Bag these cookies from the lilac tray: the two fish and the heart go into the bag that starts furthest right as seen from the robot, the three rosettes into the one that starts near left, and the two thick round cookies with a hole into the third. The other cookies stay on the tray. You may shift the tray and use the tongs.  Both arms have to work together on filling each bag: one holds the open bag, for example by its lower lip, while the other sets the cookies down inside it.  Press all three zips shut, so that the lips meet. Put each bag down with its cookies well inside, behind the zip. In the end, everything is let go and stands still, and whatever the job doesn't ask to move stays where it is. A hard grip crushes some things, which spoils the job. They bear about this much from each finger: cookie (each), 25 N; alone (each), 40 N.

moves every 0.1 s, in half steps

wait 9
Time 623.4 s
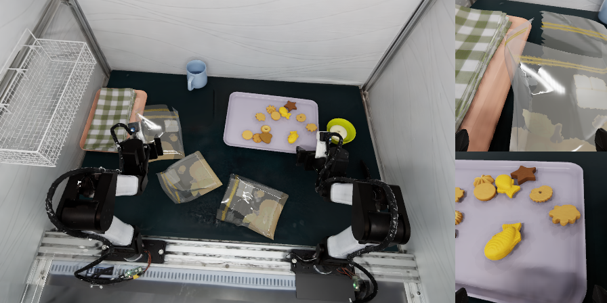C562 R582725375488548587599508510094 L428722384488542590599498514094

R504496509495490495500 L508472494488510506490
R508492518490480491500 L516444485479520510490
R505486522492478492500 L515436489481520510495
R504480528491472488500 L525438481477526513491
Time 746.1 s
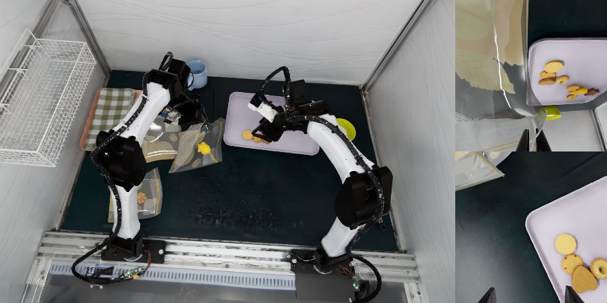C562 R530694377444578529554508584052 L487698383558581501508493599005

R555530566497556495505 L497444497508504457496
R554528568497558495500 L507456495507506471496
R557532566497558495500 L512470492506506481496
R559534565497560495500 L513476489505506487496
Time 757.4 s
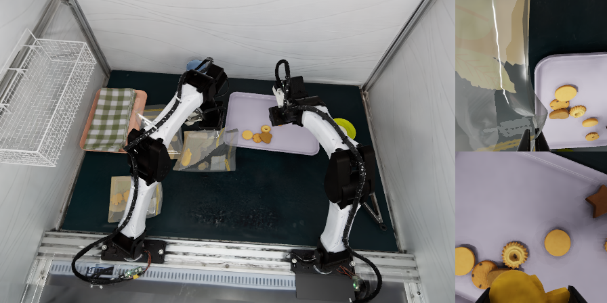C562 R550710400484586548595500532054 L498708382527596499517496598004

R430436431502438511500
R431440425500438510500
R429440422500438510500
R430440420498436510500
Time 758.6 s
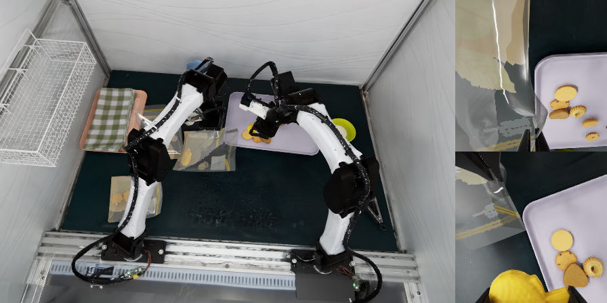C562 R526695377453586519541502591054 L498708382527596499517496598004

R438452385497444514500
R449452398499454514500
R443468409497464514500
R435488417495470511500
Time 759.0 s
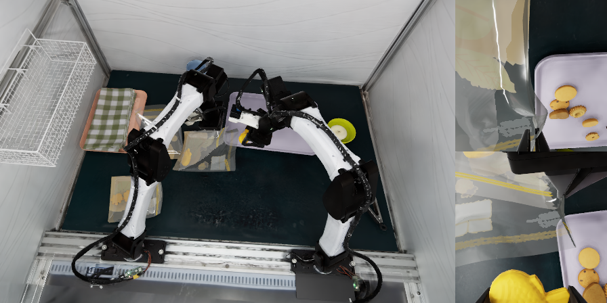C562 R518693366449586509521502598054 L498708382527596499517496598004

R442498431493476511500
R441506454495484511500
R444508475497492514500
R446512486497496514500
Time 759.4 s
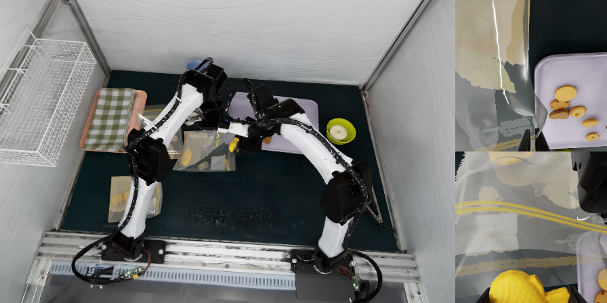C562 R510696361448585505513502599054 L498708382527596499517496598004

R450516485495498511500
R456520486494498509500
R466518488492500508500
R470514489492500506500
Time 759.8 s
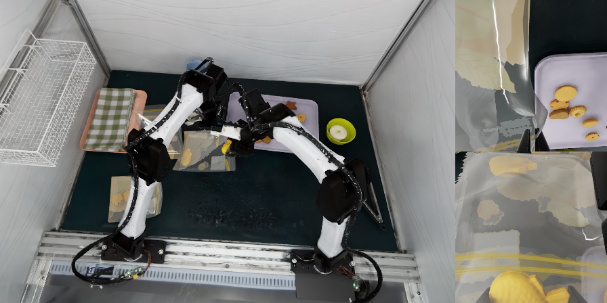C562 R505700361446584505512501599054 L498708382527596499517496598004

R474512488492500506500
R477510484492500506500
R479510483493500505500
R481510483493500505500
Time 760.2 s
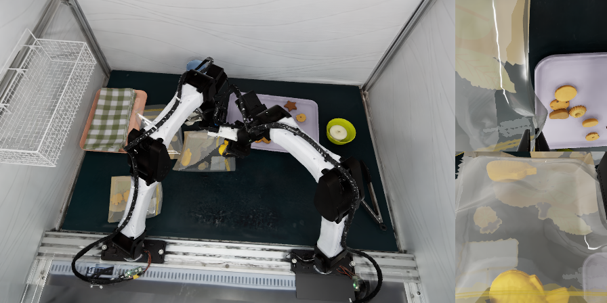C562 R503701362446584505512501599054 L498708382527596499517496598004

R481510485491500504500
R485508484491500504514
R487506483491500504514
R489500483493500505509
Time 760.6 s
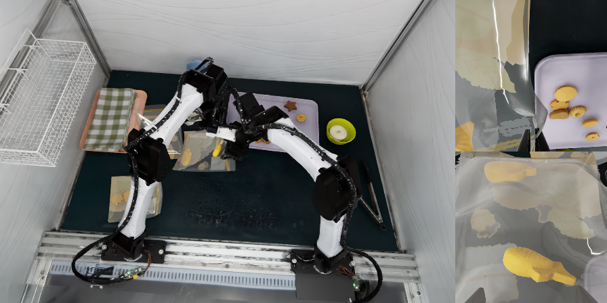C562 R502703362446584505512502599067 L498708382527596499517496598004

R492498482493500505500
R492498482493500503500
R494498482493500503500
R494496482493498503500
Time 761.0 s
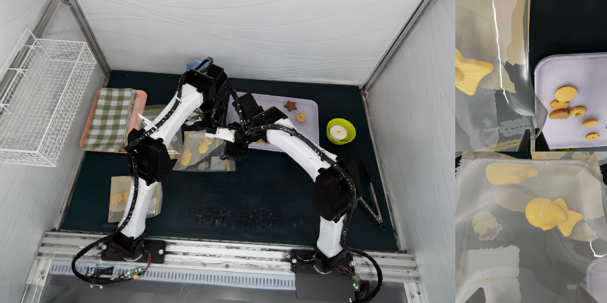C562 R501703361446584505512502599067 L498708382527596499517496598004

R497496487493498503500
R498494489495500503500
R498494491
R500494492
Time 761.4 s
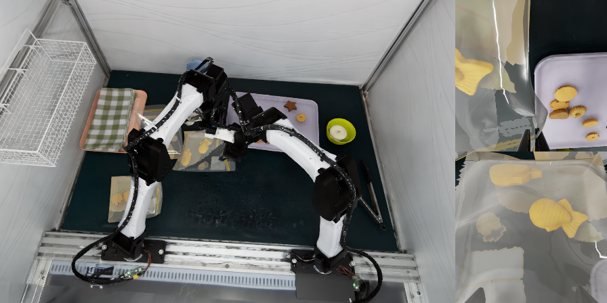C562 R500703360445583503513504599067 L498708382527596499517496598004

R499494494
R501496496
R500496498
R500494498
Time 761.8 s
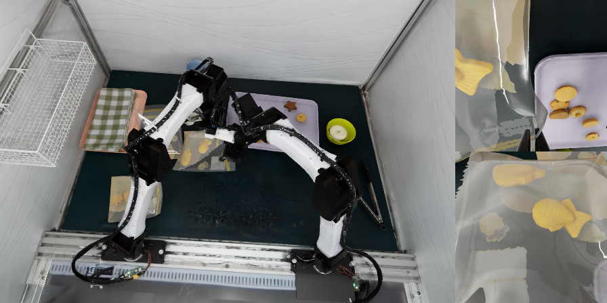C562 R500703360445583502512505599067 L498708382527596499517496598004

R500494500
R500494500
R500494500
R500494500
R500494500
R502496500
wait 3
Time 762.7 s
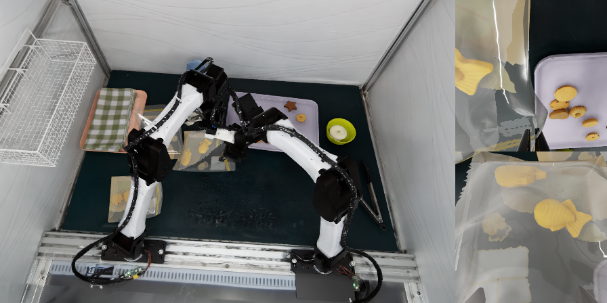C562 R501703359444583502512505599067 L498708382527596499517496598004

hold
R520478502
R539456501
R560438499
R572426498
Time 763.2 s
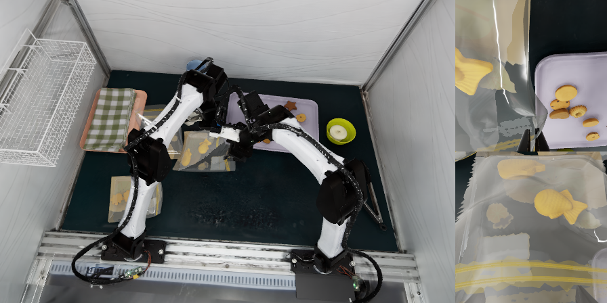C562 R506698359445584502513506599067 L498708382527596498517497598004

R568430497
R564446515502498502500 L492490500497502487497
R562462535500502500500 L485478503495502476497
R553476539 L483472502494502472497
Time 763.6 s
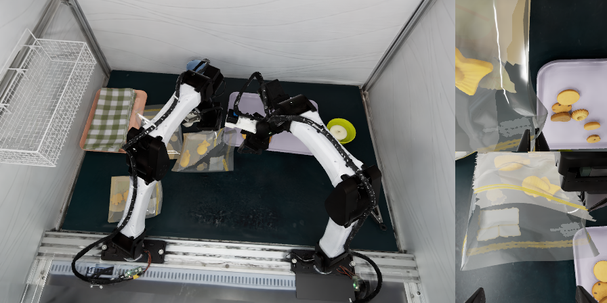C562 R517688362444583506516503599067 L496710382530595495516500599004

R550500552498506498500 L487450503499504467497
R544526559495508497500 L496434499503506462497
R543542565493510496500 L499428496503506460497
R547554562495516497500 L499424494503506458497
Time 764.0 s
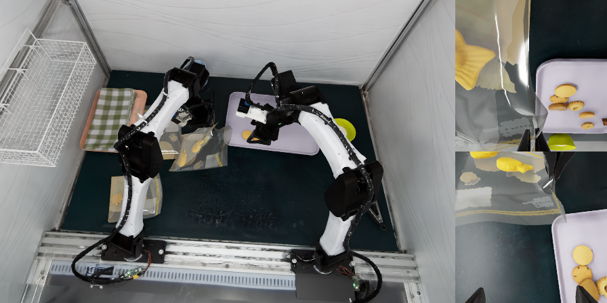C562 R524689370445583509522504597067 L492708384543590491516502599004

R551560557497520495500 L495424495501506457497
R549566554501522496500 L495428495501506457497
R551574555501524496495 L498428491501506457497
R557576558503528495495 L497428487500508457497
